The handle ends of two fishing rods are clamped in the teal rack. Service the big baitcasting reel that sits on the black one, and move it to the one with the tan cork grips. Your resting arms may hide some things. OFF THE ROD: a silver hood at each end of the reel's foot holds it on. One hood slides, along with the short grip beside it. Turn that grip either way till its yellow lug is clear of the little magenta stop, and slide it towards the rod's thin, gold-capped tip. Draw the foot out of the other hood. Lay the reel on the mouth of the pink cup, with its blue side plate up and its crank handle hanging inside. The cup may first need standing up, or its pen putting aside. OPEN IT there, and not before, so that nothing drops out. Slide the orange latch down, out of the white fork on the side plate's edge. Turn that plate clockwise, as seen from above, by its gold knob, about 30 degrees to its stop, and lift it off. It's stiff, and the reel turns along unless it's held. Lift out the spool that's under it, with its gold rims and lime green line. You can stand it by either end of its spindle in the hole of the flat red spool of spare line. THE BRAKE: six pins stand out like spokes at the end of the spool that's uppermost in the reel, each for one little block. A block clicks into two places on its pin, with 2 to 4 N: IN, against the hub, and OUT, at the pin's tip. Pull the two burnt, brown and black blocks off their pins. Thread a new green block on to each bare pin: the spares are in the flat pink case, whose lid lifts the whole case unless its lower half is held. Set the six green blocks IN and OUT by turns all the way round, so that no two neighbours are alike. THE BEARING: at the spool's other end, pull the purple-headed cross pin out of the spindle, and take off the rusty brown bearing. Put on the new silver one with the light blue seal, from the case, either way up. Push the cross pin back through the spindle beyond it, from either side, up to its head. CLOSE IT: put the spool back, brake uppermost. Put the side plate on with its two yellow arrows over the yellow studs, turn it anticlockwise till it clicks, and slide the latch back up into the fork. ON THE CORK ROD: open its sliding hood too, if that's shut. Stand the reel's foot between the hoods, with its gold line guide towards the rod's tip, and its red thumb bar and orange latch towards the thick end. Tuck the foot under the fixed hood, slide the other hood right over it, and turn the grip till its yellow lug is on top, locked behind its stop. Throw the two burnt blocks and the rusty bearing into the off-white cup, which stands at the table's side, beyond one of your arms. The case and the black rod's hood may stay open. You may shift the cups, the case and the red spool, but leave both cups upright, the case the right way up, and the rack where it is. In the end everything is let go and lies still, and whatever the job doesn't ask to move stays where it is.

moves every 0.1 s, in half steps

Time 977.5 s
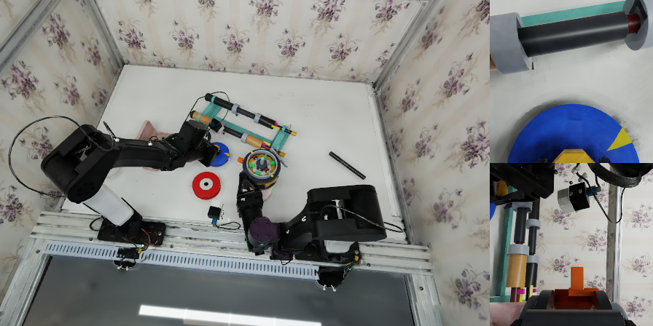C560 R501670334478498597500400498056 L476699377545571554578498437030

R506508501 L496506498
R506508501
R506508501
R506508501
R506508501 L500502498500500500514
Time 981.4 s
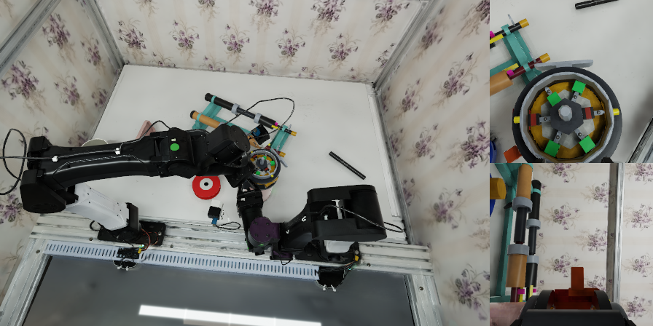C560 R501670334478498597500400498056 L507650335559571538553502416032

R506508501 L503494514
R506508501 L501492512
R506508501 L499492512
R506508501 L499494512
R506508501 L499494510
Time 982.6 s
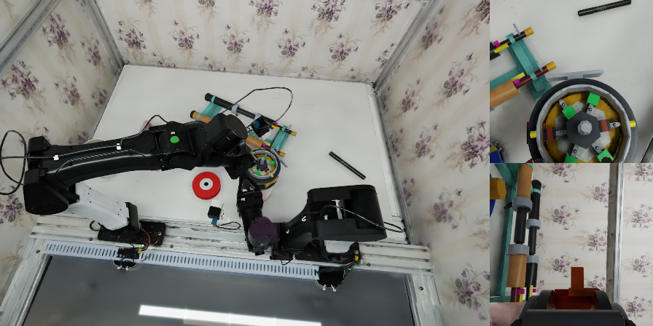C560 R501670334478498597500400498056 L507649341562570536549502413032

R506508501 L520514500502592502500
R506508501 L525520488500602504500
R506508501 L532522479500606502500
R506508501 L535518467498586500500
R506508501 L530520459496566498500
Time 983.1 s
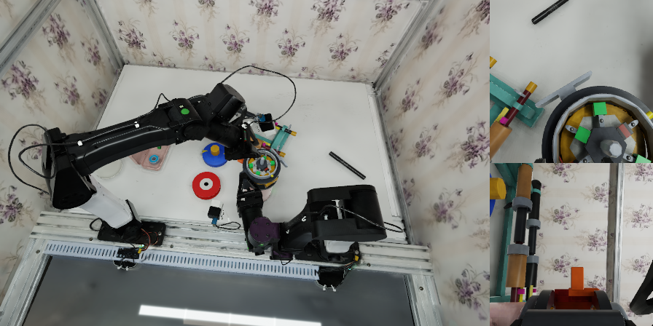C560 R501670334478498597500400498056 L511653347570571506505504400032

R506508501 L526524453496544498500
R506508501 L526526457494530499500
R504510502 L520522460492522499500
R504510504499502494490 L518522460490518501500
R502510504501502494490 L514520458488518501500
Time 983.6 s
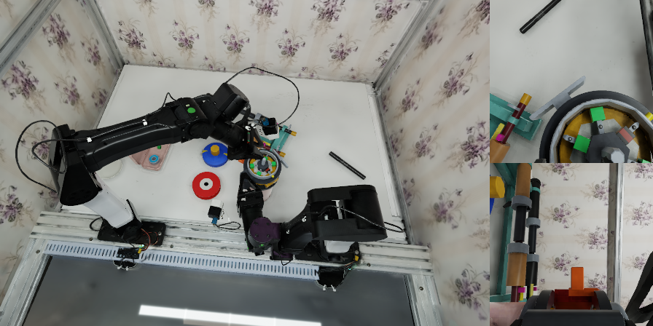C560 R501670334479498598501400498056 L513654347571571503497507400032

R502510502501502494490 L510520457488518501500
R502510502499502494490 L508518457488516501500
R502510504499502494490 L506516457488516501500
R502510504499502494490 L504516459488516503500
R502510504499502494490 L502516460488514503500
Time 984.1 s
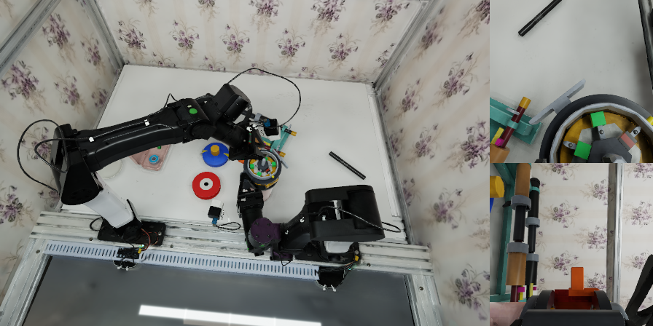C560 R501670334479497598501400497056 L514654347571570502496507400032

R500510502499500494490 L500516462488512503500
R500510502499500494490 L500516462486512503500
R500510504499500494490 L500516462486512503500
R502510504499502494490 L495514472486512503500
R502510504499502494490 L492514481486510503500
R502510502499500494490 L492502481486510503500
R500510504499500494490 L492492479486510503500
R500510504499500494490 L492482479488508503500
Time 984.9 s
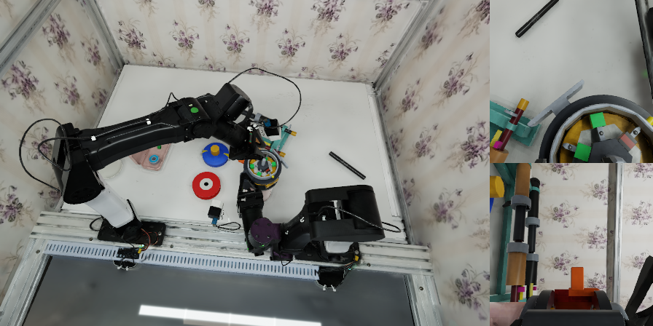C560 R501670334479497598501400497056 L515655347571571500494507400031

R502510504499502494490 L492472479488508503500
R502510502499502494490 L492474479490508501500
R502510502499502494490 L492480481490506501500
R500510504499500494490 L492492483490506501500
R502510504499500494490 L493494485490504501500
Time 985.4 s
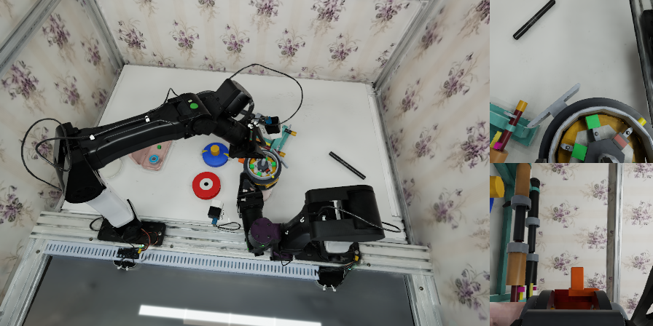C560 R501670334479497598501400497056 L515652346571571499492506400031

R502510504499500494490 L493494485490504501500
R502510504499502494490 L493494485490504501500
R502510504499502494490 L493494485492504501500
R502510504499502494490 L495498486492504501500
R500510504499500494490 L495500492
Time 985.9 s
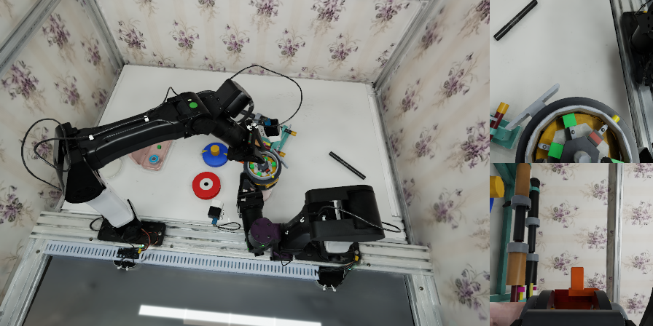C560 R501670334479497598501400497056 L514652341570571489487498401031

R500510502499500494490 L497496514506494499500
R500510502499500494490 L500496526510492499500
R502510502499500494490 L500496526510492499500
R502510504499502494490 L502494524510492499500
R502510504499502494490 L502494520510494499500
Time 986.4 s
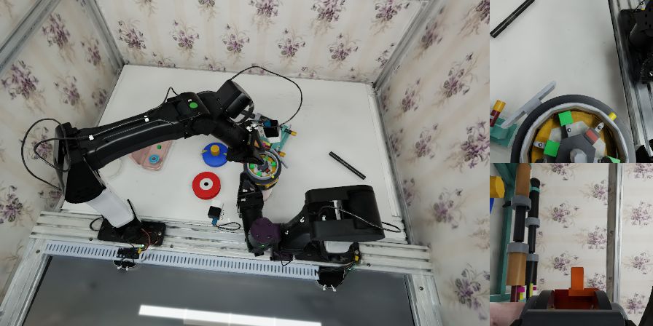C560 R501670334479497598501400497056 L514652341569572490488498401031

R502510504499502494490 L504494516508496497500
R500510504499500494490 L503492512506496497500
R500510504499500494490 L503492506
R500510504499500494490 L502494504
R502510502499502494490 L500494500
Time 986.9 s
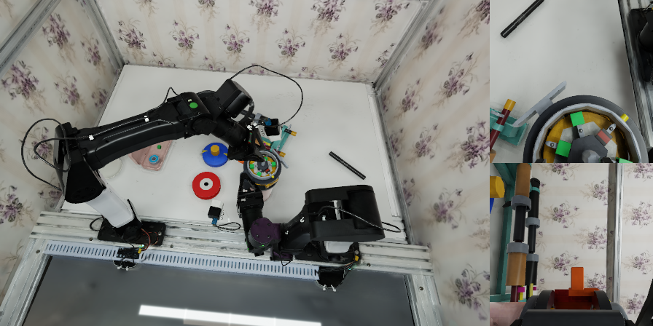C560 R501670334479497598501400497056 L514652343570572494490501401031

R502510504499502494490 L500494498
R502510504499502494490 L500496498
R502510504499502494490 L500496498
R500510502499500494490 L500496498
R500510504499500494490 L500496498
R500510504499500494490
R502510504499502494490 L493502493
R502510502499502494490 L485510487
R502510504499502494490 L493520487
R500510504499500494490 L503534486
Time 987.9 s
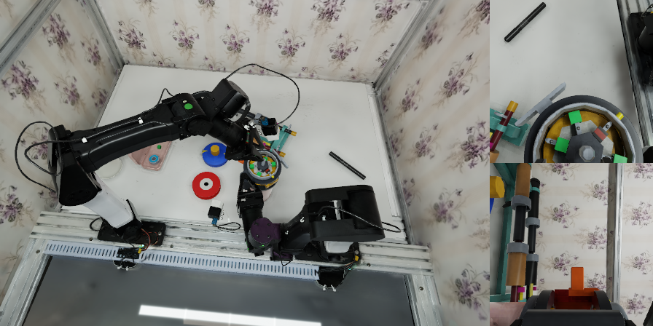C560 R501670334479497598501400497056 L513650343572570495490503401031

R502510504499502494490 L515544489
R500510502499500494490 L519548492494500505500
R502510502499500494490 L513546493495502507500
R502510504499502494490 L510544495495500507500
R502510504499502494490 L504544496495500509500
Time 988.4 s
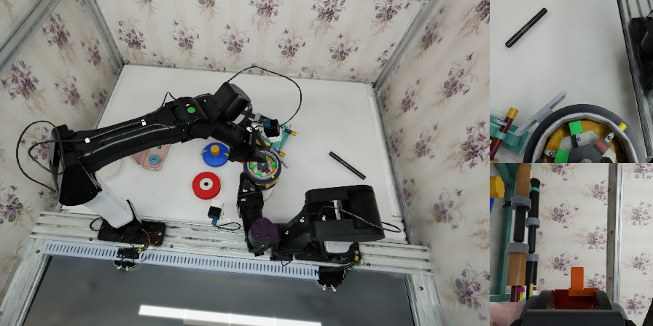C560 R501670334479497598501400497056 L515651342573568496490504401031

R502510504499502494490 L501544494495500509500
R502510504499500494490 L501542494495500511500
R502510504499502494490 L499542494495502511500
R500510504499500494490 L499536494495500509500
R500510504499500494490 L498526496497500506500
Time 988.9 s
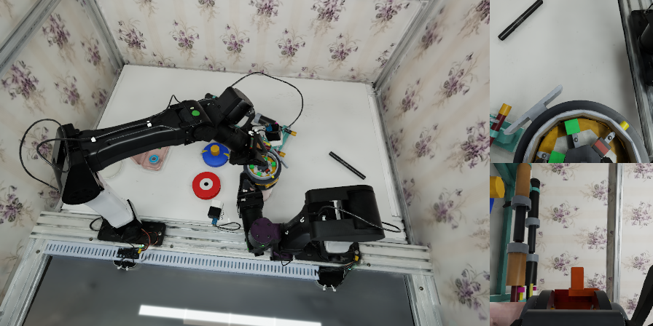C560 R501670334479497598501400497056 L515656342571571494490502401031

R500510504499500494490 L498510498
R502510504499502494490
R502510504499502494490
R502510504499502494490
R502510502499500494490 L502498498500500500469
R500510502499500494490 L501498494500500500469
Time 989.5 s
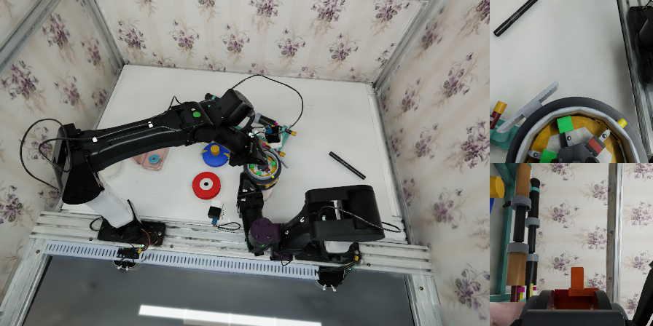C560 R501670334479497598501400497056 L515657341570571493489501401011

R500510502499500494490 L502498496500500500488
R502510504499502494490 L500498500500498500492
R502510504499502494490 L500498500500498500492
R502510504499502494490 L500498500500498500492
R502510504499502494490
R502510504499502494490
R502510504499502494490
R500510504499500494490
R500510504499500494490
R500510504499500494490
R502510502499502494490 L498492502
R502510502499502494490 L496484504
R502510504499502494490 L496474504
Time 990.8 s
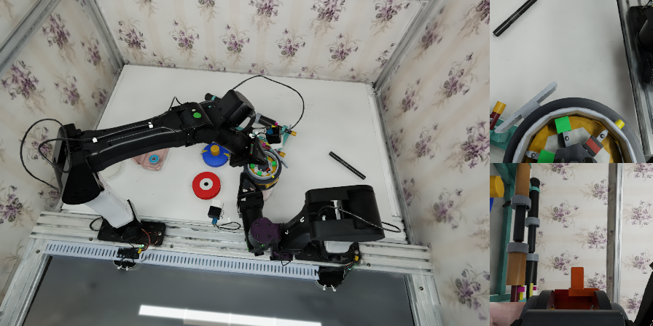C560 R501670334479497598501400497056 L515657341570571494490501401009

R500510504499502494490 L496462502
R502510504499502494490 L498446500
R502510504499502494490 L500432498
R502510504499502492490 L500426498
R502510504499502492490 L500422498499502492491
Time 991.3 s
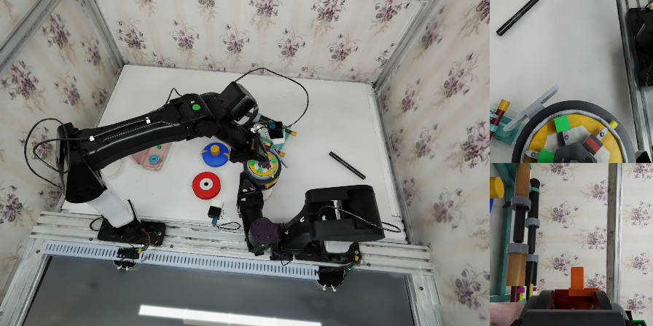C560 R501670334479497598501400497056 L515650341568573494491501400010

R502510504499502494490 L500442498501502492491
R502510504499502494490 L498466498
R504510504 L500476498
R504510504 L502474498501504494491
R502508502 L502474500501504494491
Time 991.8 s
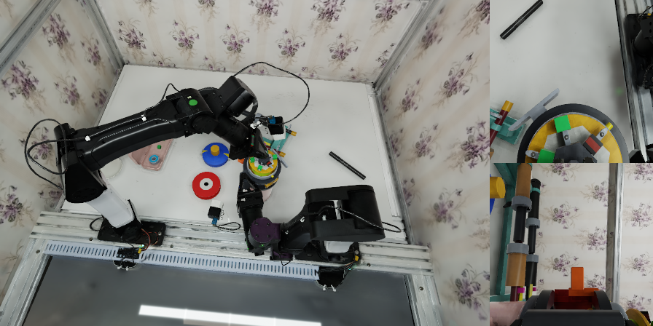C560 R501670334478497598500400497056 L515647341568573495492500400010

R502508502 L502474500501504494491
R502510502 L502478500501504494491
R502510504 L502486500502504496491
R502508504 L502490500
R502508504 L502492498
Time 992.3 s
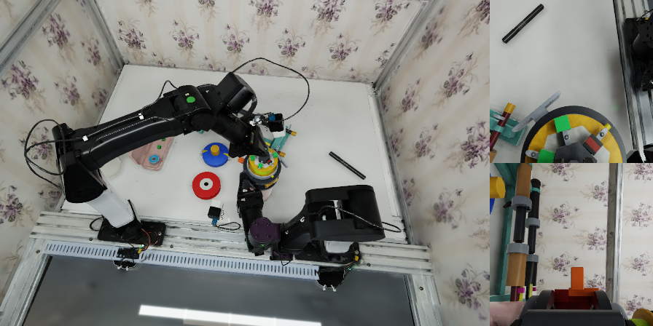C560 R501670334478497598500400497056 L515645341569572494491500400010

R502510502 L504494498
R502510502 L504494500
R502508502 L504494500
R502510502 L504496500
R502510502 L504498500
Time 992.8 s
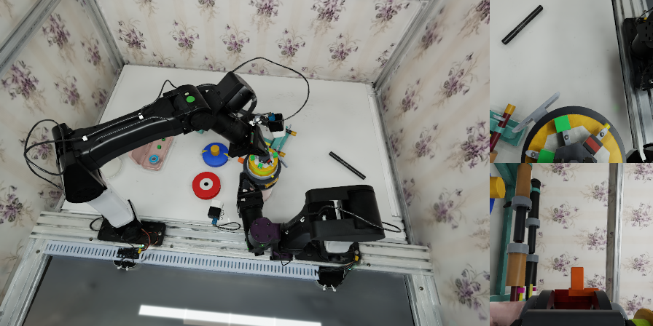C560 R501670334478497598500400497056 L515645341569572494490501400010

R502508502 L504496500
R502508504 L502498500
R502508504 L502496500
R502510502 L502498500
R502510502 L502498500
R502510502
R502510504
R502508502
R502508502
R502508502
R502510504 L502480500
R502508504 L502460500
R502510502 L502440500
R502510502 L502434500
R500510502 L496446498497500506491
R502510502 L483472494492498517491
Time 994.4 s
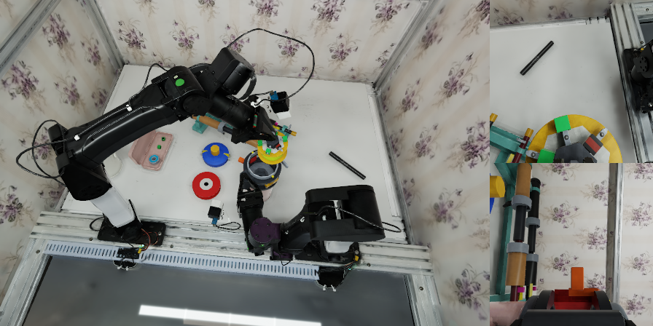C560 R501670334479497598500400497056 L518626342577564496489507401010

R502510502 L477492492490498521491
R502510502 L475502492488496523491
R502510502 L475520494488496523491
R502510502 L477532494490496523491
R502510502 L478542496490496523491
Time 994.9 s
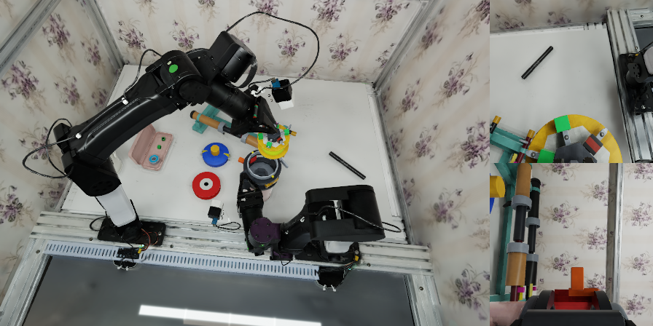C560 R501670334479497598500400497056 L518620341576565495489505401010

R502508504 L480542498492496521491
R502508504 L484536500492496519491
R502510502 L484534500494496517491
R502508502 L486530501495496515491
R502508502 L488522501497496512491
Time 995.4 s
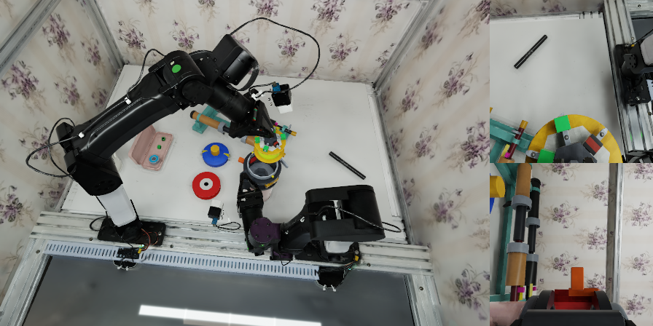C560 R501670334479497598500400497056 L516623340572569493489502401010

R502508502 L492516503499496508491
R502508502 L496510502
R502508502 L498504502
R502510504
R502510504
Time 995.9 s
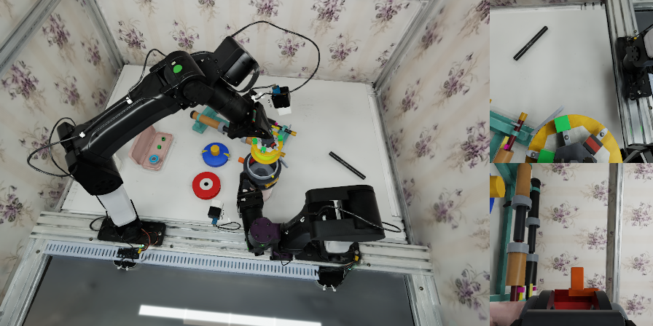C560 R501670334479497598500400497056 L515625341570571494490502401010

R502508502
R502510502
R502506504 L493484511509502491491
R505500506 L484468524518504482491
R502502504500502496514 L467462551543510462491
R502502504 L451448571563514440491
R502500504500502496512 L445452580581520424491
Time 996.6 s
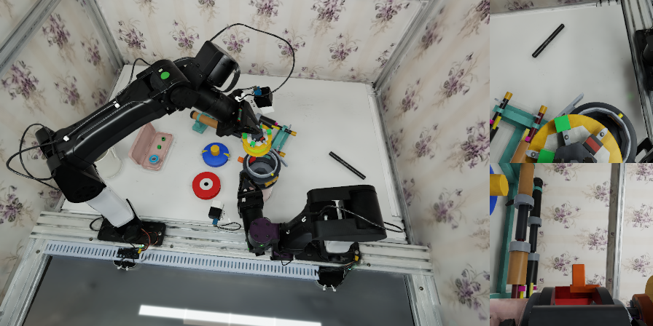C560 R501671334479498598498400498069 L507629348576564502491514401010

R500496504 L458444584594526413491
R500494504 L469458595604526412491
R498496500 L473466613612522411491
R475498486 L471478613614516413491
R453496474 L462484590610522415491
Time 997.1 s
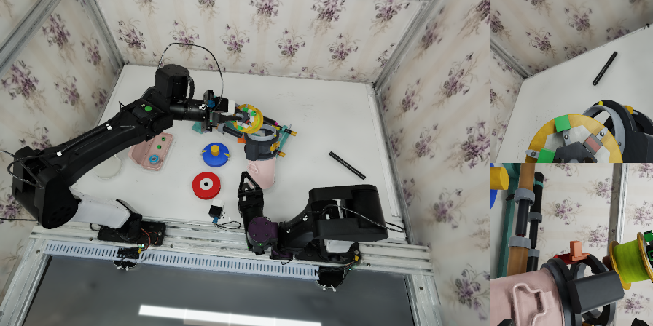C560 R501671334480499598497400498070 L498637366595527515498553415010

R438484466497496512500 L467484559601526424491
R441478467494496521500 L464490544592524433491
R466452481484496548500 L468482519575522447491
R481426494477492571500 L474468498558518460492
R494408499469490591500 L482452484546514472491
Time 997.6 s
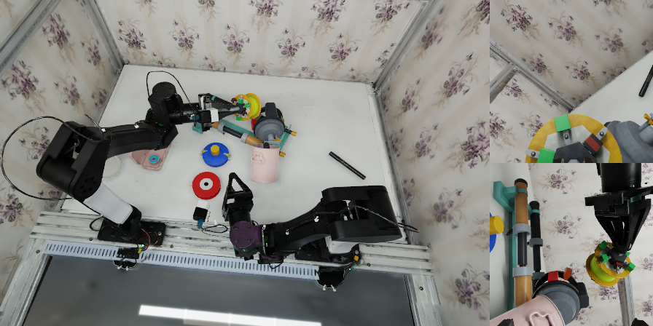C560 R492662330476500597521402505070 L494642376599497511509575435010

R490412501465486596500 L492442477534510481491
R490432505461484594500 L494454480525506486491
R493442511459484592500 L495470488515502493491
R498450516456484591500 L495480492510500495491
R500450518454486591500 L496486496506500495491
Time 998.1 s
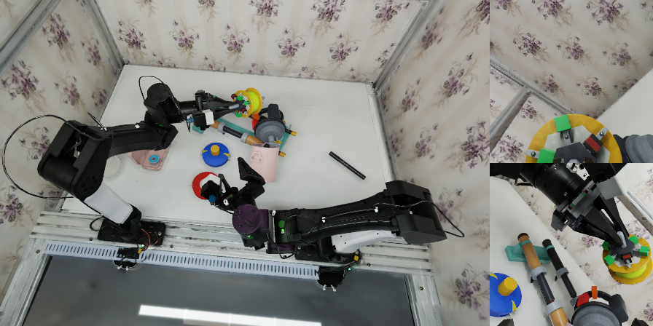C560 R492647331467505594570435529070 L494637374599491506511581443010

R502456518454486587500 L496486496506500495491
R504460518454488583500 L496488496
R506462522450488587500 L498494498
R508458525446488592500
R511456529443490596500
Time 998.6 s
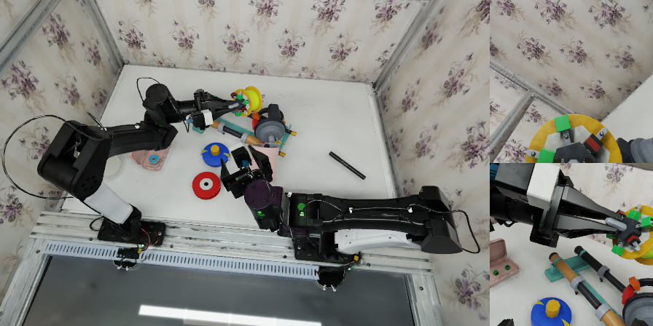C560 R496640338459513590590489542070 L493636373599489505512582445010

R511456527439490598500
R513460529437492596500
R513464529435492597500
R515470531433492595505
R515472531433492595505
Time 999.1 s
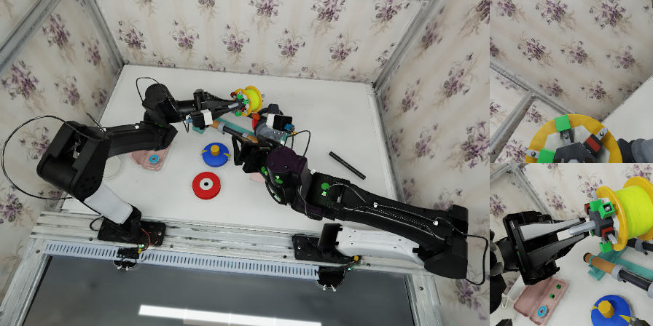C560 R503634347452521585578554530073 L493636373599489505513582445010

R517476533433492593500
R517478533433492593500
R522480536433492593500
R522482540433492593500
R522480540433492593500
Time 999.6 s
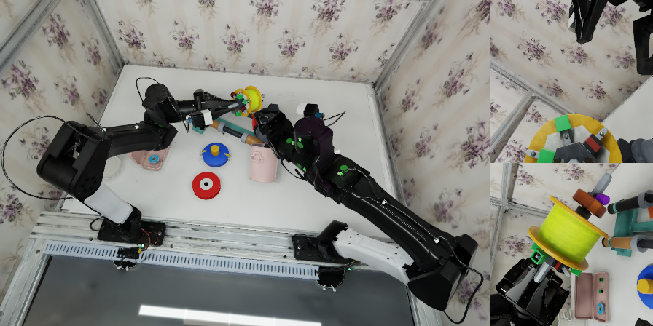C560 R514636360446530579538592491074 L493636373599489505513582445010

R520480540435492593500
R496482541445488580500
R478480540460488566500
R449470535482486546500
R443460534499488532500
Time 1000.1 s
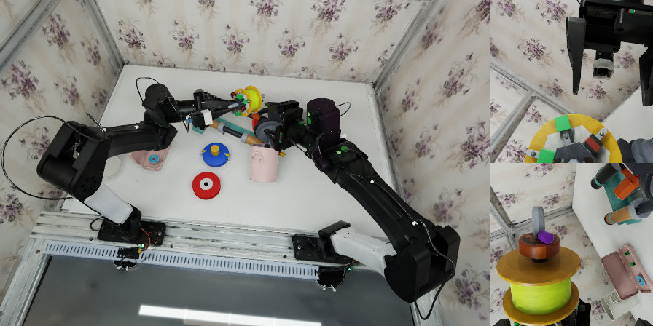C560 R515643369436535568502589455074 L493636373599489506513582445010

R456448524512490521500
R469442515517492514500
R483440508519494512500
R486444505519494510500
R486450503519496508500
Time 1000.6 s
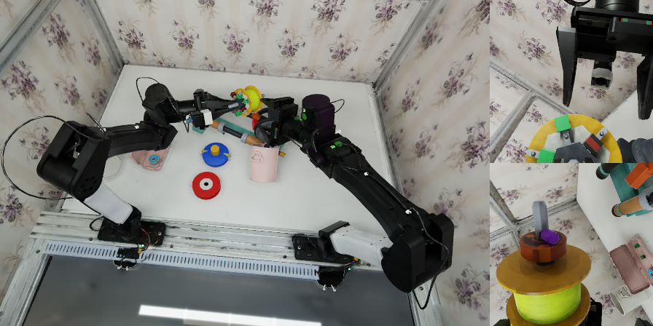C560 R512642371433532567497589454074 L493636373599489506513582445010

R488454503517496506500
R490458503516496504500
R494470503512498503500
R496486500506498501500
hold
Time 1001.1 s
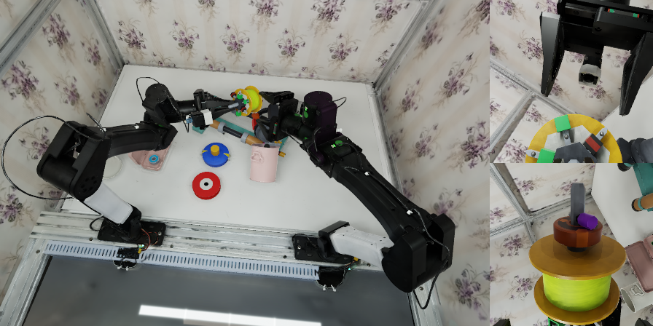C560 R511636372431526568495592460074 L493636373599489506513582445010

hold
hold
hold
R491510513502502502500
R482518524505502506500
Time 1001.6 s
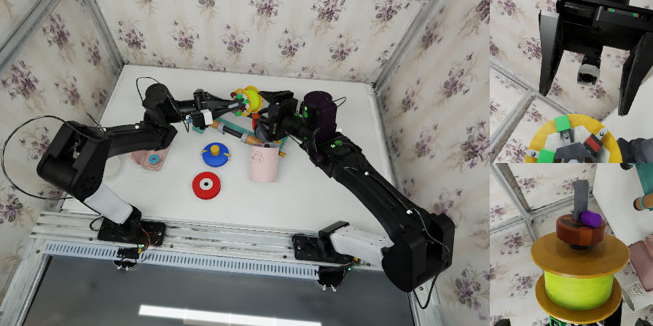C560 R510635372430524568495592462074 L493636373599489506513582445010

R477524534505504508500
R478532540501506508500
R480528538501506506500
R481520536501506506500
R483516532498506504500
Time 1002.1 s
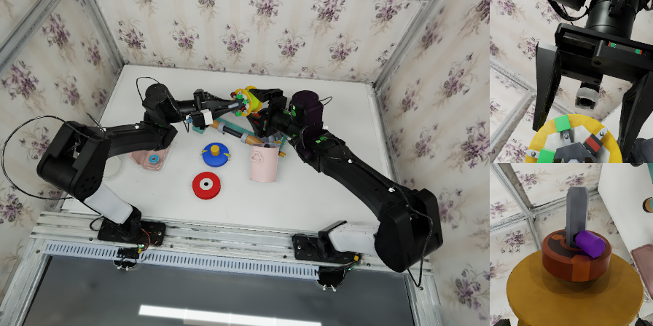C560 R504640378429521567494593464074 L493636373599489506513582445010

R483512530498506504500
R490504523498506504500
R496498516498506504500
R501500510498506502500
R501502508498506502500
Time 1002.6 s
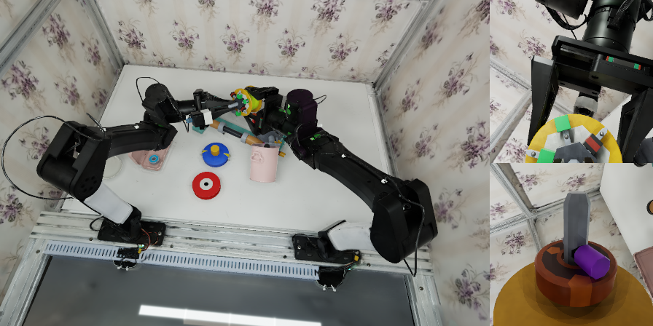C560 R502640381429520568493593465074 L493636373599489506513582445010

R503504508496506502500
R505506508496506502500
R505506508496504502500
R503504506
R502504504
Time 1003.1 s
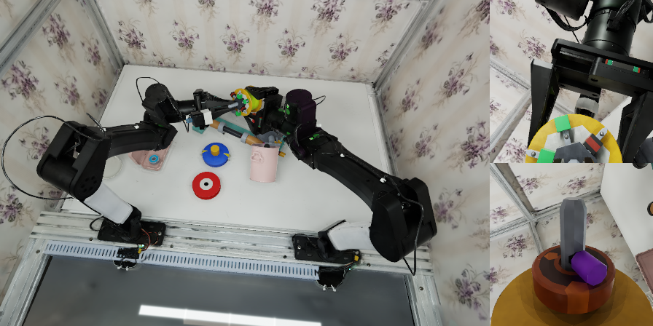C560 R502640381430520569491593464074 L493636373599489506513582445010

R502502502
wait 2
R506502503
R509502507500502498500
R507502505
R504502504
R504502504
R504502504
R504502502
hold
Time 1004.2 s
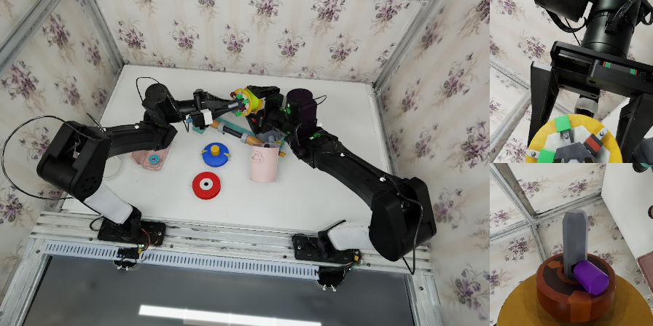C560 R503640382431520570490593464074 L493636373599489506513582445010

hold
hold
R500502498500498500478
R500502498500500500478
R500502498500500500488
R500500500500500500494
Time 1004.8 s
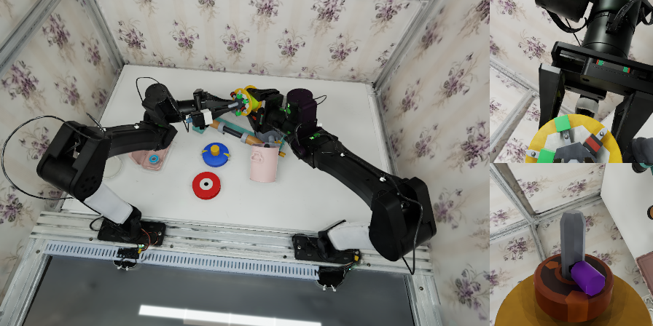C560 R503641382431520569491593464060 L493636373599489506513582445010

R500500500500500500494
R500500500500500500493
R500500500500500500504
hold
R500500500500500500490
hold
R500500500500500500504
hold
L502502500
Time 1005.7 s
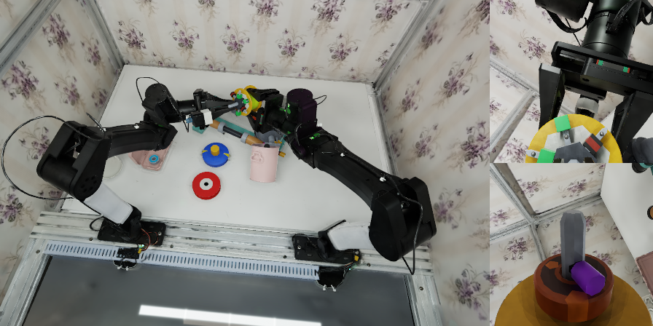C560 R503641382431520569491593464060 L493636373599489506513582445010

L504502498
L504502498500500500514
hold
hold
R498496500 L502504500498500502491
R498492500 L502506502498500502490
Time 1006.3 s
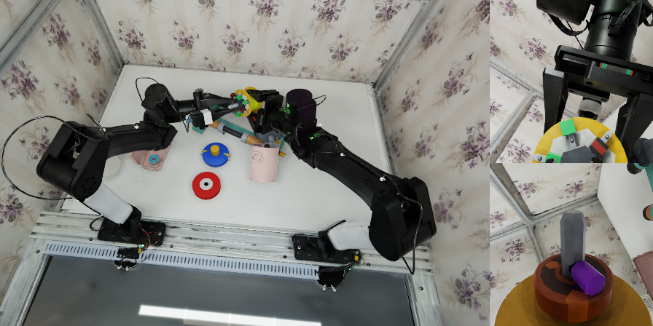C560 R503642382431522569491592463060 L493635373599488506513583445016

R498492500 L502506502498500502494
R498494500 L500504502
R498496500
R500496500 L500504502
R500496500 L500504502498500500511
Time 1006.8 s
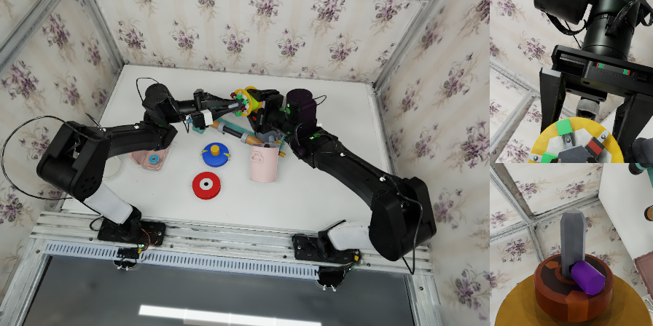C560 R503641382431521569491592463060 L493636373599489506513583445015

R500496500 L500502502498500500511
R500496500 L500502502498500500507
R500496500
hold
hold
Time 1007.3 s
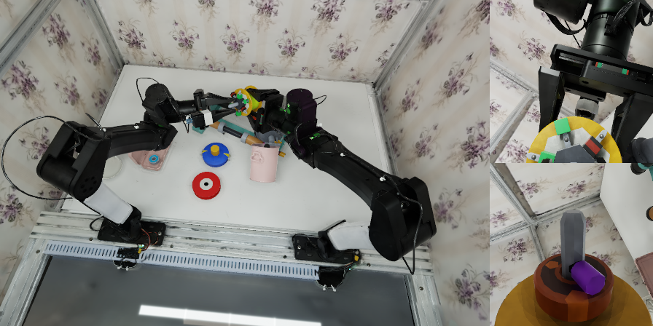C560 R503641383431521570491593464060 L493636373599489506513583445024

hold
hold
R523500512500506500500 L478504502
R548498523500514500500 L458508502
R586496542500524500500 L447510497
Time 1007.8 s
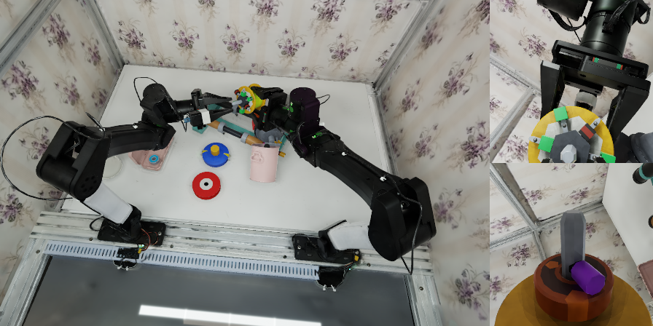C560 R507641385435520573489593464060 L490637374599489508513582444024

R609494550500530500500 L447508489
R623490550500534500500 L466498481
R625486546500534500500 L482494480504506500500
R628484538500534500500 L504502480488490503500
R630482532500534500500 L514514481472476505500
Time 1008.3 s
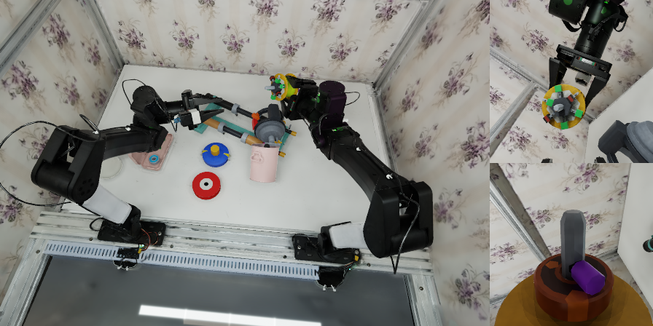C560 R534641397455520587480593468060 L485637373599489511515580442024

R633480523500536500500 L523528484455458508500
R632476519500536500500 L528542495445448511500
R634474511500536500500 L525558512435436516500
R635472507502534500500 L520568522427432517500
R638470497502536500500 L515576527423428519500
